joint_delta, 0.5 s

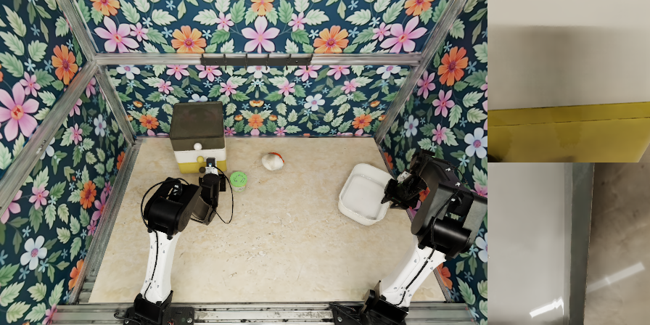R joints -28 114 87 -60 -8 7, 350 -464 66, 10 9 -99, -55 -82 -13, 31. L joints -20 129 55 58 -19 -5, 521 176 36, 96 1 -28, 0 -100 -1, 0. Camera -115 62 884, 63 -1 -78, -1 -100 0

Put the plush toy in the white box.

R504476590374493481501 L450234323324498457526
